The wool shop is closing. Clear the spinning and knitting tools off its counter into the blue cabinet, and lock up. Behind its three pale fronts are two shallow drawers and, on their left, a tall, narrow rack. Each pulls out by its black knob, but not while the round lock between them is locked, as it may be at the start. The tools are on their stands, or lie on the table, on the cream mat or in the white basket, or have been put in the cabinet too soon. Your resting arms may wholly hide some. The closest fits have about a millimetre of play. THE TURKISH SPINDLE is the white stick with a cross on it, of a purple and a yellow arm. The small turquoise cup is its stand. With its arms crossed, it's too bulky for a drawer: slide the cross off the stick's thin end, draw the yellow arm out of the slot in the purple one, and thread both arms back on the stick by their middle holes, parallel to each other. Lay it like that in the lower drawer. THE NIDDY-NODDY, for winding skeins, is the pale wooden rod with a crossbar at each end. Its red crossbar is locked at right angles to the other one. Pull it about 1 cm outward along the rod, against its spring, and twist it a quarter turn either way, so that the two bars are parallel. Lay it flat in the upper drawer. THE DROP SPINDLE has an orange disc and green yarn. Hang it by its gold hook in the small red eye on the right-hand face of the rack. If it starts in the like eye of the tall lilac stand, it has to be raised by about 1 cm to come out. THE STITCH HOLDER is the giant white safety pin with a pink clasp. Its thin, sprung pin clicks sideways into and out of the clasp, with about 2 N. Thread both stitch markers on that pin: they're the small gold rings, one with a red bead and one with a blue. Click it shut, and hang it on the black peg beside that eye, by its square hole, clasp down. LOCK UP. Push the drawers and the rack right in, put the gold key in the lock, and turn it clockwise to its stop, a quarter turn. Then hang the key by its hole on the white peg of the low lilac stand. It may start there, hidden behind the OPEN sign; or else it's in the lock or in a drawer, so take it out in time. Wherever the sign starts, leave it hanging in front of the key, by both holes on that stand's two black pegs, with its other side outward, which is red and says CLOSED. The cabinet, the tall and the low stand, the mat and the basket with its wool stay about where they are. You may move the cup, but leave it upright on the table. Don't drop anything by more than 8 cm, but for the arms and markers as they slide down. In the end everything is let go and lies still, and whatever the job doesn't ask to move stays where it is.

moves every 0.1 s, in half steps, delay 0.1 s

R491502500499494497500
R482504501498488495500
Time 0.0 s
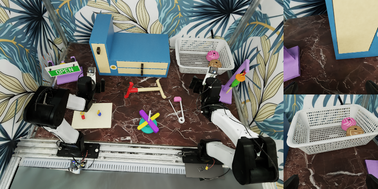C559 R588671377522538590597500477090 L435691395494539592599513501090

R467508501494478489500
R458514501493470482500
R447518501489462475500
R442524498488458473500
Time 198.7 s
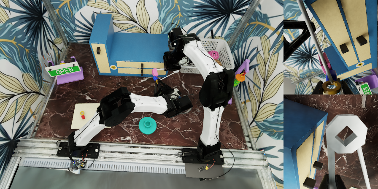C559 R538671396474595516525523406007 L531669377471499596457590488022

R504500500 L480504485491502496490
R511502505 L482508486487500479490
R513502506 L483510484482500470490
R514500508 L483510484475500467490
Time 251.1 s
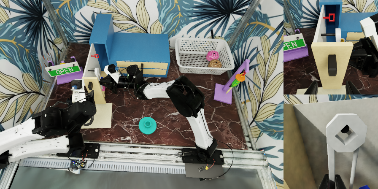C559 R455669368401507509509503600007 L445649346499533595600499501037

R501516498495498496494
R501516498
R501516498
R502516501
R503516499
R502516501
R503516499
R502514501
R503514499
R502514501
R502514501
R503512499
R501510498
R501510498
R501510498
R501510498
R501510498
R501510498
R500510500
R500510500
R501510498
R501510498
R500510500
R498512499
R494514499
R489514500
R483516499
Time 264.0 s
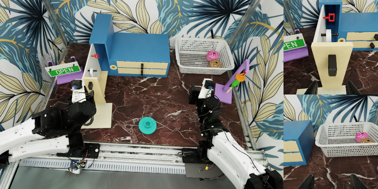C559 R581666363511515598599501488048 L445649346499533595600499501037

R584508498497532501500
R586502498499534502500
R581500499499532502500
R581496501500532500500
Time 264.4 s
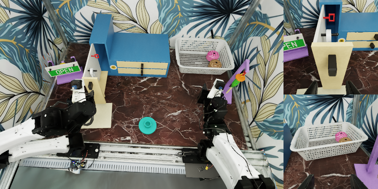C559 R595667362530516594595500470048 L445649346499533595600499501037

R583488499504532500500
R582480501506532501500
R573474504509528500500
R560470507509524500500
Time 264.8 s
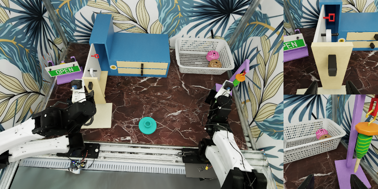C559 R608670361546519587589498454048 L445649346499533595600499501037

R551466507510520498500
R545466507510518498500
R539466506510514498500
R527468508510510498500
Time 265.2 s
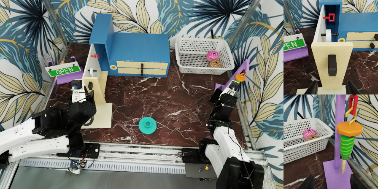C559 R614671361554521582584497445048 L445649346499533595600499501037

R523468508510508498500
R520470509510508498500
R525472509510510498500
R525472507510510498500
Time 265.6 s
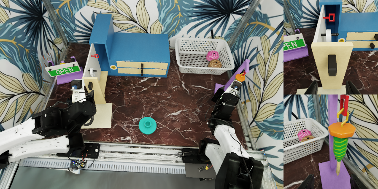C559 R617671361557521580582497443048 L445649346499533595600499501037

R525470507510510498500
R521468507510508498500
R514468508510504498500
R509470508510504498500
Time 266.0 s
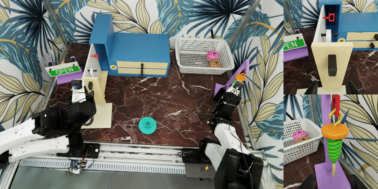C559 R619670361559521578580497440048 L445649346499533595600499501037

R508472508510502498500
R507472510510502498500
R507474510507502499500
R506478507507502499500
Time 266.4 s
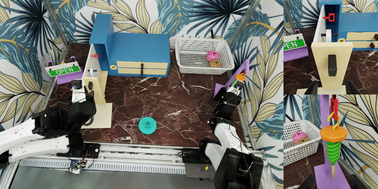C559 R620669361560519578580498440048 L445649346499533595600499501037

R503484503
R502496501
hold
hold
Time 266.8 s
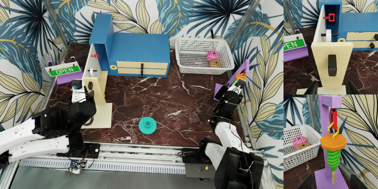C559 R620667362561517578579498439048 L445649346499533595600499501037

hold
hold
R489502506499486502500
R479502513501474503500
R480502511501464503500
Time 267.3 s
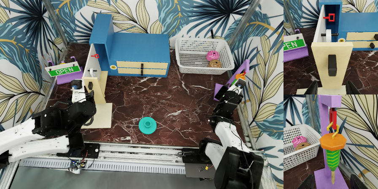C559 R621667362559517579580499440048 L445649346499533595600499501037

R479502508502456501500
R487504501500456500500
R488508497499454497500
R480512500497460497500
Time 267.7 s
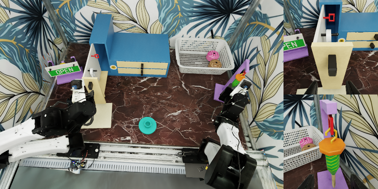C559 R624665361548516586587502451048 L445649346499533595600499501037

R478512501497466497500
R477516503496470498500
R487518499496476498500
R495518496496482498500
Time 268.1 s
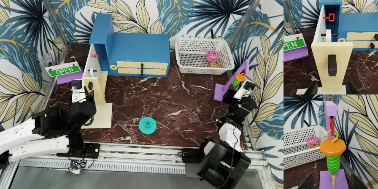C559 R625665360539515591592501460048 L445649346499533595600499501037

R495514498496484498500
R495512498497486497500
R495510498497488497500
R492508499497490497500
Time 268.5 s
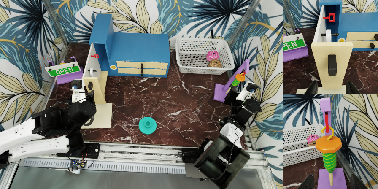C559 R626666359536516592593501463048 L445649346499533595600499501037

R489506500497490497500
R488506501499492497500
R491506500498494499500
R491508500498494499500
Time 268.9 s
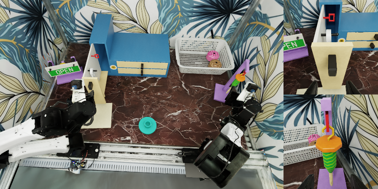C559 R626666359535515593594500465048 L445649346499533595600499501037

R491510500498494499500
R494510499
R496508500
R496508498
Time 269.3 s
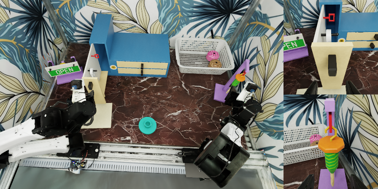C559 R625666359533515593594499467048 L445649346499533595600499501037

R496508498
R498508499
R499506497
hold
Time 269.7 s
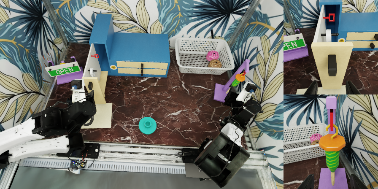C559 R625667359532515593595499468048 L445649346499533595600499501037

hold
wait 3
R507494510502502496500
R511488520504502495500
R516494538
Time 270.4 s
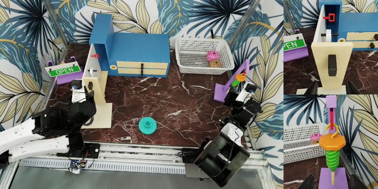C559 R626668360532516593595499467048 L445649346499533595600499501037

R519492550503500497500
R517480545507500494500
R519468541508502492500
R516470538508502492500
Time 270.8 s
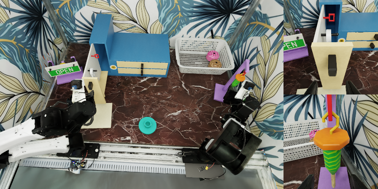C559 R627671365531518593595500468048 L445649346499533595600499501037

R514476539507500494500
R513482534506500496500
R511480525506502496500
R509476524506502496500
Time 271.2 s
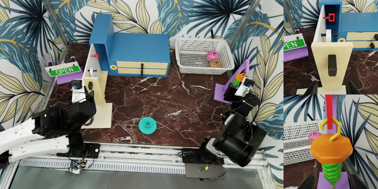C559 R629672369531518593595500469048 L445649346499533595600499501037

R508476526506502496500
R509482528
R510486526
R510484522
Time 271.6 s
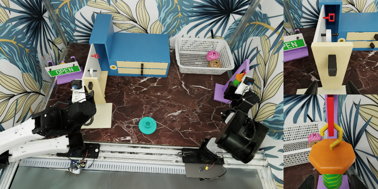C559 R629672371531518593595499469048 L445649346499533595600499501037

R508480521
R507478518
R506480516
R505482513
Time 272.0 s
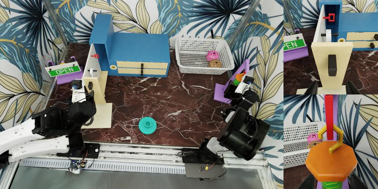C559 R630671372531517593595499468048 L445649346499533595600499501037

R503484512
R503484512
R503484512
R504486511
R504492506
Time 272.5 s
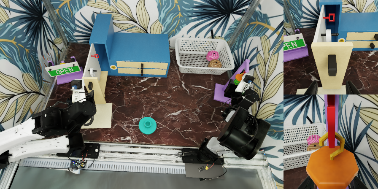C559 R630670374532516594595498468048 L445649346499533595600499501037

hold
hold
hold
R500500500499498502460
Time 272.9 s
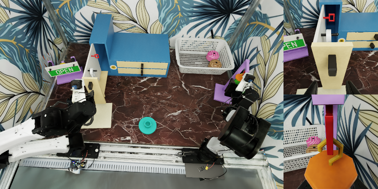C559 R630670374532515593595498468048 L445649346499533595600499501037

R500500500499498502460
R500500500499498502470
R498502499499500502476
R498504499497500501476
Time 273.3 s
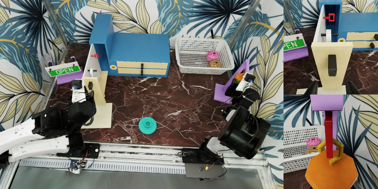C559 R631669374532515594595498468025 L445649346499533595600499501037

R498504499497500501476
hold
hold
hold
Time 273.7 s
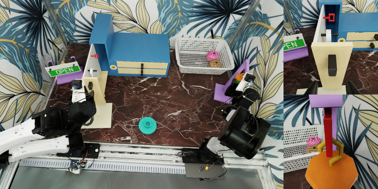C559 R631669374532516593595499468025 L445649346499533595600499501037

hold
R499500497
hold
R498496499
R500492500
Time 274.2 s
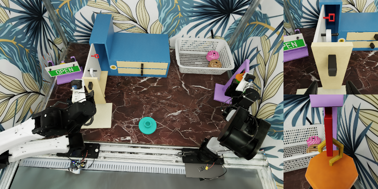C559 R630669374532516593595499468025 L445649346499533595600499501037

R500488500
R499484502
R502480501
R504478502
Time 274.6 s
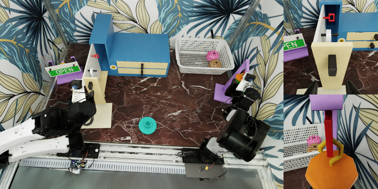C559 R630669374532518593595499468025 L445649346499533595600499501037

R504480502
R504484502
R504486502
R504486500
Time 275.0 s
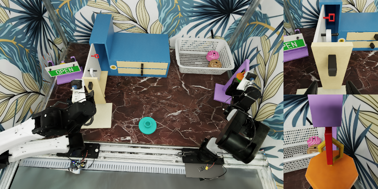C559 R630668374532518593595500468025 L445649346499533595600499501037

R504486500
R504486500
R504484500506498496490
R504484500506498496490
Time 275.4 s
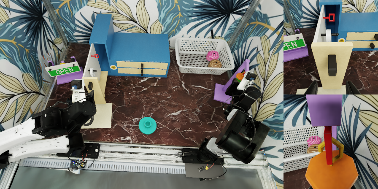C559 R630668374531519593595500468025 L445649346499533595600499501037

R504486502504500495490
R501486503504500495490
R501488503
R499492502
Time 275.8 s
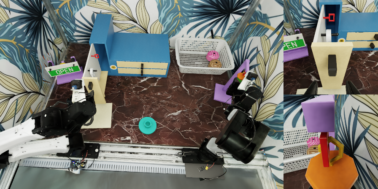C559 R631667374532517593595499468026 L445649346499533595600499501037

R499494502
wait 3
R503496499
R503496499
R507496499502498501490
R510496498
R516496494502496501490
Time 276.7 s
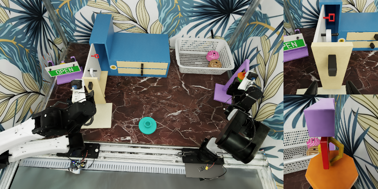C559 R632666374532516593595499468026 L445649346499533595600499501037

R518498493
R517510486496492505490
R516520479492492508490
R500524456491490511490
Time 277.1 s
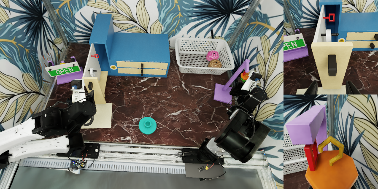C559 R635665371531515594595498469026 L445649346499533595600499501037

R480528437490488518490
R469530442490486518490
R454540436489484521490
R448550434485482524490
